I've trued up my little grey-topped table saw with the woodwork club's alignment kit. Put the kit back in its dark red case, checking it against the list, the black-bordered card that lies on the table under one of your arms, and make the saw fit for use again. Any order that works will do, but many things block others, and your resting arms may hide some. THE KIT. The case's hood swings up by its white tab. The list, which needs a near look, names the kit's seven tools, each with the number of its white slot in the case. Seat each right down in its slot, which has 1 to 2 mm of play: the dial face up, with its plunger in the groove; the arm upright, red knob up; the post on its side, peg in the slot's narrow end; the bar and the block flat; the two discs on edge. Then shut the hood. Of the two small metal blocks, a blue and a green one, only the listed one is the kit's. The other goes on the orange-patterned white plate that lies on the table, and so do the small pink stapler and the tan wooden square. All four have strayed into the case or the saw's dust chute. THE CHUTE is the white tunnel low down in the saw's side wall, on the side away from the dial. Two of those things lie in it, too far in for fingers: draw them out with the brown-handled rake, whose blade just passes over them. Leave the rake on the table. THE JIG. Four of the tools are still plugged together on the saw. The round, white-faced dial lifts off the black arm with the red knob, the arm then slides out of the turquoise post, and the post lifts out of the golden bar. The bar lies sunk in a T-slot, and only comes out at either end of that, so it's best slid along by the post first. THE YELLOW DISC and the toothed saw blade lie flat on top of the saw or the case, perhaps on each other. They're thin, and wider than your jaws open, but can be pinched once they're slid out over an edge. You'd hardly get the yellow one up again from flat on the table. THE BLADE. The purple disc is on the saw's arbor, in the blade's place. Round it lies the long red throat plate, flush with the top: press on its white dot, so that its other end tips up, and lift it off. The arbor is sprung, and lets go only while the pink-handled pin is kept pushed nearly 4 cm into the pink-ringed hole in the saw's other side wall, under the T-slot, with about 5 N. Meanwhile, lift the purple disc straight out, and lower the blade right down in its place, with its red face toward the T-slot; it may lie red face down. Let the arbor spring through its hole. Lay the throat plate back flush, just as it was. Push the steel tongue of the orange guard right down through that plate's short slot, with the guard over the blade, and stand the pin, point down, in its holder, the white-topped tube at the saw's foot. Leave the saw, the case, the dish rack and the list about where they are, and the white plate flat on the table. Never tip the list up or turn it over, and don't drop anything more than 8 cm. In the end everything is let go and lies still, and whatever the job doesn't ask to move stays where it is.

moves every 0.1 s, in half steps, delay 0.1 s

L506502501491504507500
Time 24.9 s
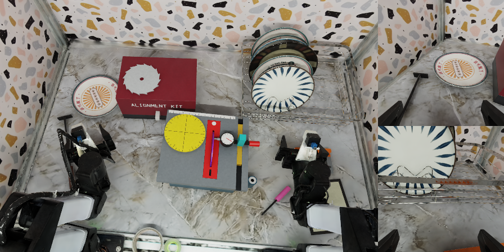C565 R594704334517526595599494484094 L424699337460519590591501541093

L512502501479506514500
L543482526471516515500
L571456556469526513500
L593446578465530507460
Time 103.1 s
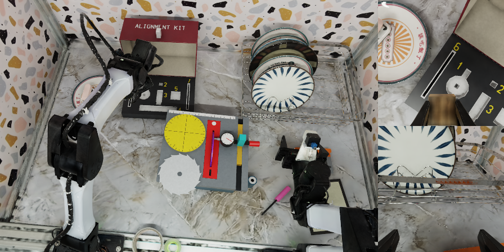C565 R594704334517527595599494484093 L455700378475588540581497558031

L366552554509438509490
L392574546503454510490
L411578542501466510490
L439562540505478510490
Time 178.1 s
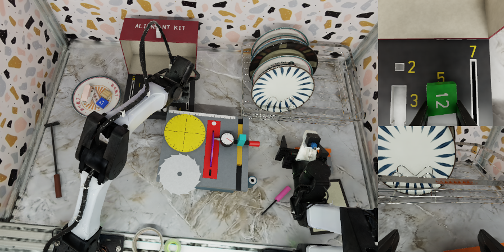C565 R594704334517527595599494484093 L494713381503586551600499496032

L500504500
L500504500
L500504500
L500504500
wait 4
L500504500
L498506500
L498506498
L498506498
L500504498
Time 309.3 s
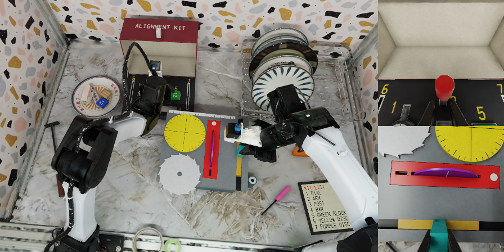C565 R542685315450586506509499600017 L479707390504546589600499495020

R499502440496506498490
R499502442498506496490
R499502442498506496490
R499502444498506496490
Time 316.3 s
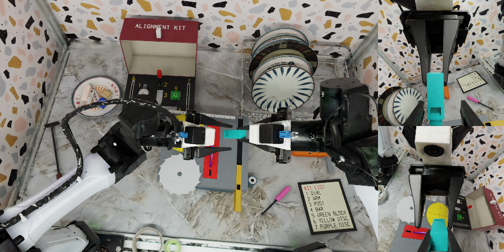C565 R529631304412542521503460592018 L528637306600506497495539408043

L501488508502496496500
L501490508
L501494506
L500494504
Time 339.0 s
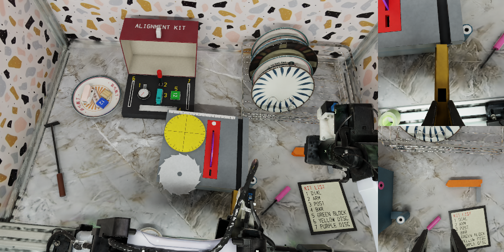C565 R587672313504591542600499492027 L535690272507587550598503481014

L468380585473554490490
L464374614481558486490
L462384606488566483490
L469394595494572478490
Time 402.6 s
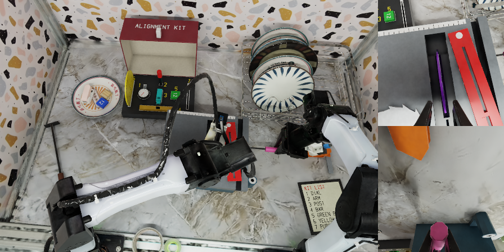C565 R576711325466594500491497400015 L522683315512582557598500479025

R492498523506502501490 L501522490514480497500
R500498524506502501490 L500508496512488499500
R500498524506502499490 L498502504510492499500
R500498524508502499490 L497502508510492501500
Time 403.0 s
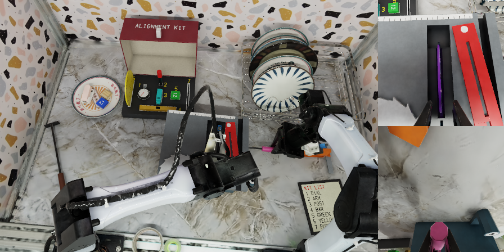C565 R574711325466594500491497400015 L523686312509579560599499487025

R502498522508502499490 L497502508508494503500
R502500518506502499490 L497500508508494503500
R501500514 L497500508508496503500
R501500508 L497502506506496503500
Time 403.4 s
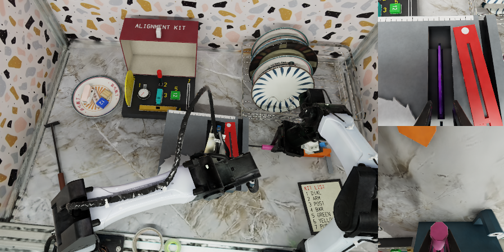C565 R574711327466594502490499400015 L522686313508578561599498488025

L498504504
L500504502
hold
hold
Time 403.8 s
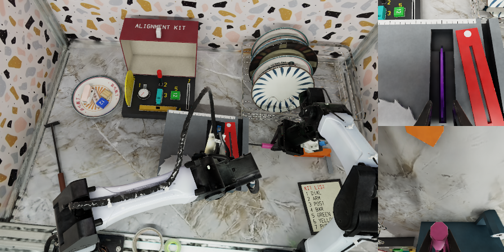C565 R574711328466594503490499401015 L522686314506577563599500490025

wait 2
R496498498500498500490
R490496497500496500490
R486496495500494500490
R484496495500494500490
R484496495500494500490
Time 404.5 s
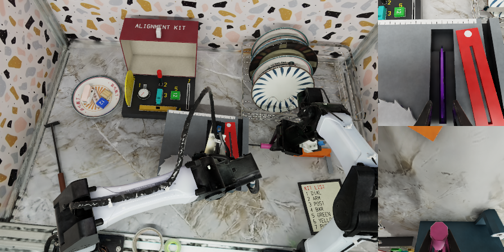C565 R573711328466594503491499400015 L522687314506577564599500490025

R484496497502494500490
R480496502502492500490
R478496506502492500490
R484496505502494500490
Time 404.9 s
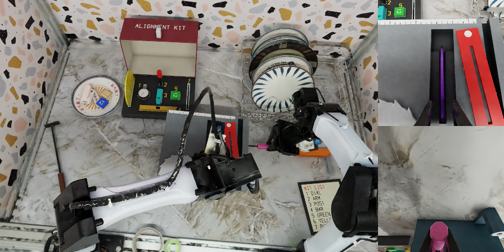C565 R570711328466594502494500400015 L522687314506577564599500490025

R490498503
R494498501
R496498500
R496498500
R496498498
R496498500
hold
R488500503500506504490
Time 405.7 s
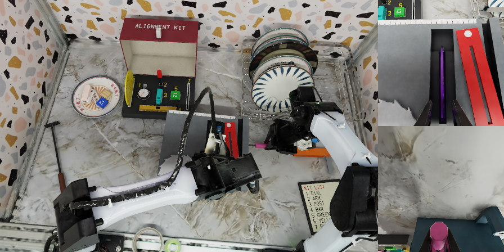C565 R569710328466594502496501400015 L522687314506577564599500490025

R478500506501514506490
R474502500501516508490
R472504497501514508490
R478504498503510506490
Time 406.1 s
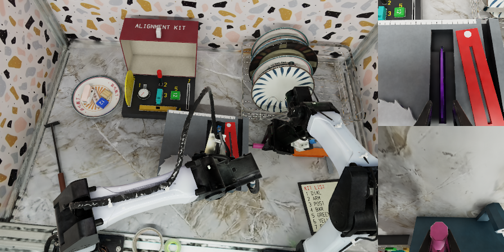C565 R566711328465594501493499400015 L522686314506577564599500490025

R482500498502506504490
R478498500504504504490
R474498502504504504490
R472498503506502503490
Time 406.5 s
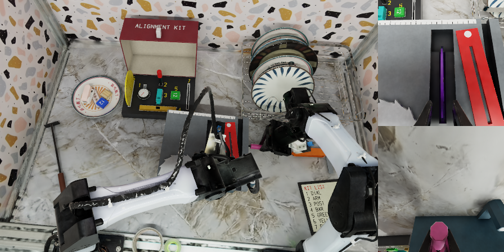C565 R565711327465594501490497401015 L522686314506577564599500490025

R470498503506500503490
R474498502506498503490
R478500502506498503490
R480500502506498503490
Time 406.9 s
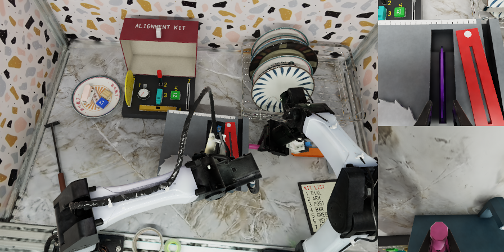C565 R564711327465594501490497401015 L522686314506577564599500490025

R480498502506498503490
R480498502506498503490
R480500502506498503490
R482500502505500506490
R484500501503500506490
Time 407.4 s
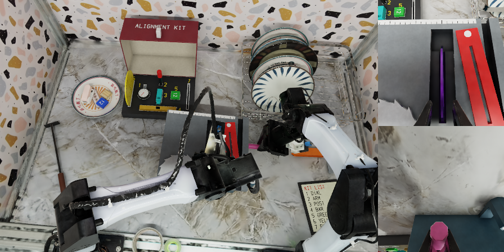C565 R563711328466594502490499401015 L522686314506577563599500490025

R482500502503498506490
R482500502503498506490
R484500501503498506490
R482500502503498506490
R482500502503498506490
R482500502503498506490
R484500501503498506490
R484500501503498506490
R482500502503498506490 L505508510502502496500
R482500502503498506490 L510514519501502494500
R482500502503498506490 L510522525
R482500502503498506490 L504532526
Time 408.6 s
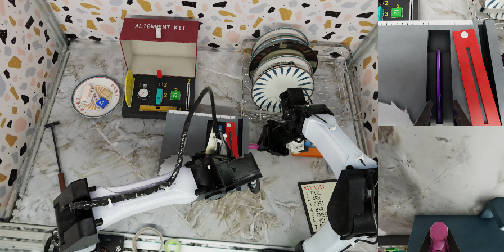C565 R563711328466594502490499401015 L524686314509577564599498489025

R484500501503498506490 L494538525500498504500
R482500502503498506490 L490542523499498506500
R482500502503498506490 L493536517
R482500502503498506490 L493532513
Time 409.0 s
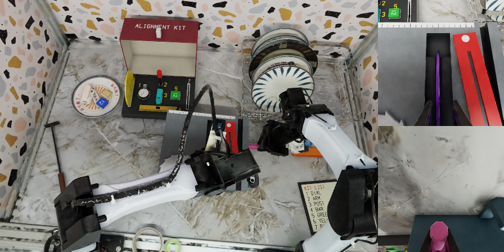C565 R563711328466594502490499401015 L524689317509577564599498489025

R484500501503498506490 L495526509
R482500502503498506490 L495524507
R482500502503498506490 L495524507
R484500501503498506490 L493524507
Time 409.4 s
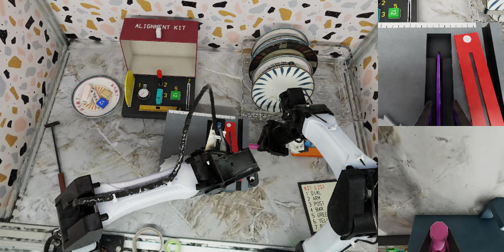C565 R563711328466594502490499401015 L523689318508577564599498489025

R484500501503498506490 L494520505
R484500501503498506490 L496512504
R484500501503498506490
R482500502503498506490
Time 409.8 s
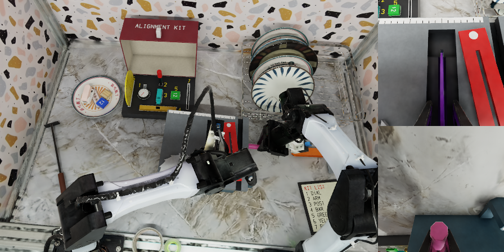C565 R563711328466594502490499401015 L523692318507577563599500490025

R482500502503498506490
R482500502503498506490
R482500502503498508490
R482500502503498508490 L500500498500500500475
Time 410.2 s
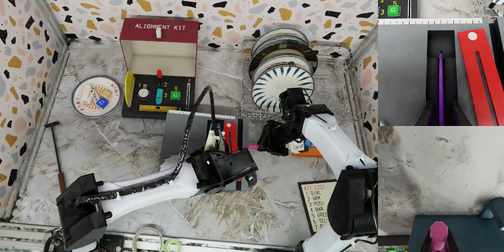C565 R563711328466594502490499401015 L523692318507577563599499489025

R482500502503498506490 L500500498500500500475
R482500502503498506490 L500500498500500500490
R482500502503498508490
R484500501503498508490
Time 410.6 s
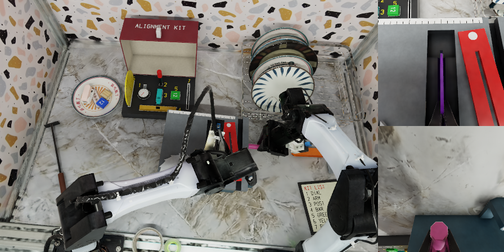C565 R563711327466594502490499401015 L523692318507577563599500489003

R482500502503498508490
R482500502503498508490
R482500502503498508490
R482500502503498508490
R482500502503498508490
R482500502503498508490
R482500502503498508490
R482500502503498508490
R482500502503498508490
R482500502503498506490
R482500502503498508490
R484500501503498508490
R482500502503498508490
R482500502503498508490
R482500502503498506490 L498494498
R482500502503498508490 L496490496498500498498
R482500502503498508490 L494482497
R482500502503498508490 L492474497
R484500501503498508490 L489464495
R482500502503498508490 L489456495496500500498
R482500502503498508490 L489446495
R484500501503498508490 L490438497
R482500502503498508490 L490438497
R482498502503498508490 L490438497
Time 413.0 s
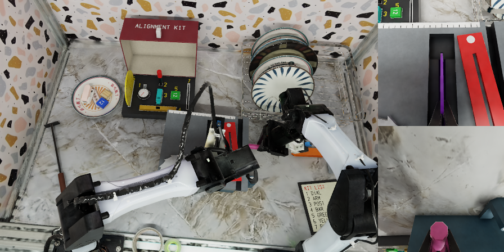C565 R563711327466594502490499401015 L523689318507578562599500490003

R482498502503498508490 L488438495
R482498502503498508490 L488438495
R482498502503498508490 L488438497
R484498501503498506490 L488438497
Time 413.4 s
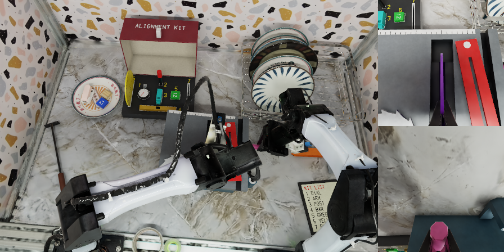C565 R563711327466594502490499401015 L523684318507578562599499490003

R484498501503498506490 L488438497
R484498501503498506490 L488438499
R484498501503498506490 L492438503504500498498
R484498501503498506490 L499438506506500495498
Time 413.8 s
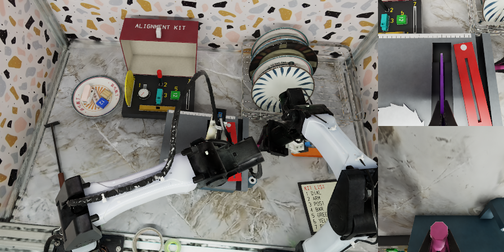C565 R563711327466594502490499401015 L522678317507579561599499490003

R484498501503498508490 L499450508506500497498
R484498501503498506490 L499460508506500497498
R484498501503498506490 L499470508
R482498502503498506490 L499476508
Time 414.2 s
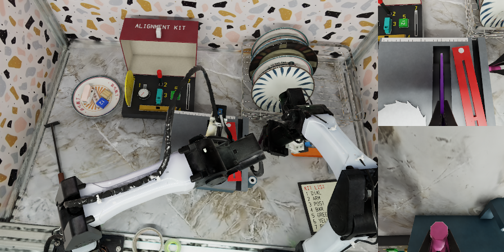C565 R563711327466594503490499401015 L522674317508579561599498490003

R484498501503498508490 L501474508506500497498
R484498501503498508490 L501474508506500497498
R484498501503498508490 L501476508
R484498501503498506490 L501482508
R484498501503498506490 L499488506
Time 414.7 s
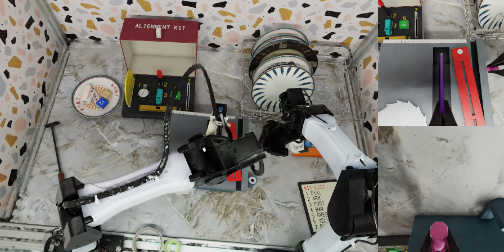C565 R563711327466594503490499401015 L522672317509578561599498489003

R484498501503498506490 L499492506
R484498501501498508490 L501494506
R484498501503498508490 L500496504
R484498501503498506490 L500496504
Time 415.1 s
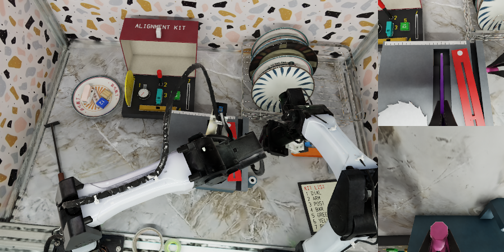C565 R563711327466594503490499401015 L522671318509578562599498489003

R484498501501498506490
R484498501501498508490
R484498501501498508490
R484498501501498508490
R484498501501498508490
R484498501501498506490 L496486496498502504498
R484498501501498506490 L487472491497504508498
R484498501501498506490 L495446509498508504498
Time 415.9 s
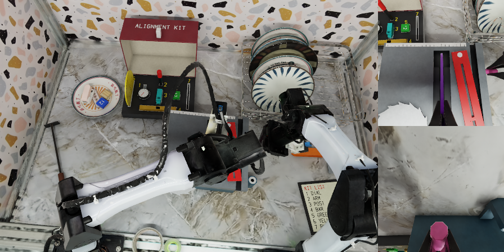C565 R563711327466594503490499401015 L522669318509577563599497489003

R484498501501498506490 L500436524500512502498
R484498501501498506490 L497444577504512500498
R484498501503498506490 L494456615508512497498
R484498501503498506490 L485488646508508499498
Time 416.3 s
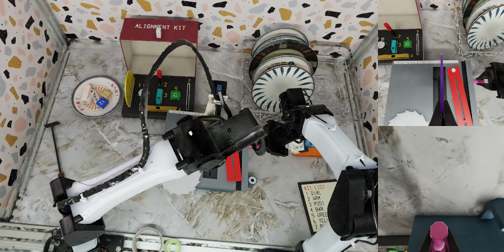C565 R563711327466594503490499401015 L521655327514573567599493487003

R484498501501498506490 L491504660510506497498
R484498501501498506490 L494532655508506495498
R484498501501498506490 L498548651508508495498
R484498501501498506490 L496574635504508496498
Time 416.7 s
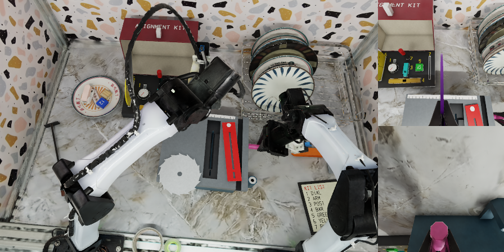C565 R563711327466594503490499401015 L512655353509569572600495493003

R484498501503498506490 L495598623498506496498
R484498501501498506490 L501614596492506499498
R484498501501498508490 L507620574490508499498
R484498501503498506490 L513614549490508499498
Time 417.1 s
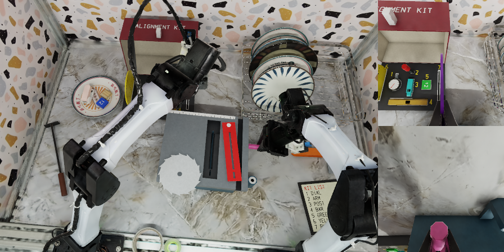C565 R563711327466594503490499401015 L505668372504570572600497497003

R484498501503498506490 L515604535490508497498
R484498501501498506490 L516588521490506497498
R484498501501498506490 L515578511488506497498
R484498501501498506490 L516556503490506497498
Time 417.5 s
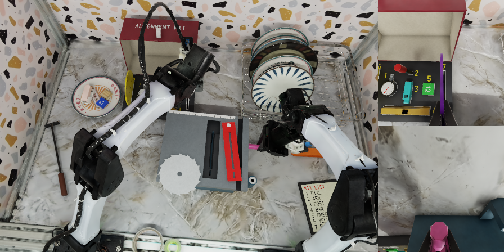C565 R563711327466594503490499401015 L503682377502573568600500498003

R484498501503498506490 L518540500493506495498
R484498501503498506490 L520530498495506494498
R484498501501498506490 L518528498495506494498
R484498501501498508490 L518526498495506494498
